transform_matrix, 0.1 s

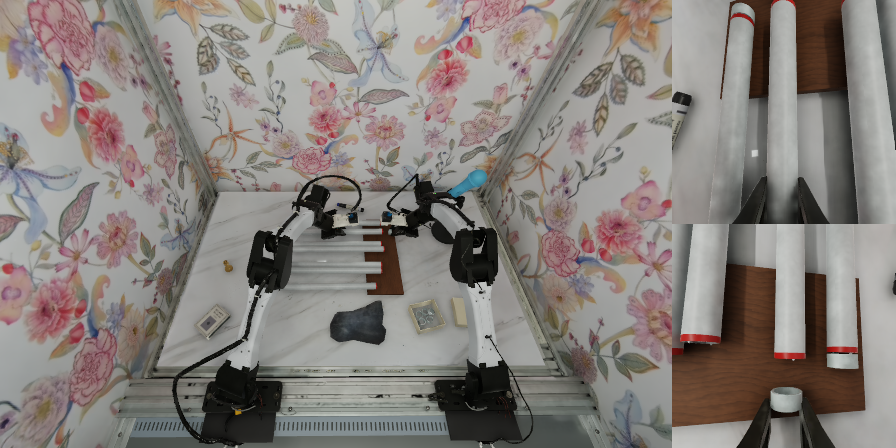R 536 -158 26, 16 52 -84, 98 0 19, 20. L 539 33 26, 22 -60 -77, -96 1 -28, 21. Camera -133 63 887, 63 0 -77, -1 -100 0
right matrix: -0.095 0.982 0.164 0.536 0.853 -0.004 0.522 -0.158 0.513 0.190 -0.837 0.026; gripper: 0.020
left matrix: -0.174 -0.961 0.217 0.539 -0.798 0.008 -0.603 0.033 0.577 -0.278 -0.768 0.026; gripper: 0.021

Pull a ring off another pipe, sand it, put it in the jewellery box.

right matrix: -0.089 0.982 0.168 0.536 0.845 -0.015 0.534 -0.158 0.527 0.190 -0.829 0.030; gripper: 0.000
left matrix: -0.175 -0.960 0.219 0.539 -0.798 0.008 -0.603 0.033 0.577 -0.280 -0.767 0.026; gripper: 0.000
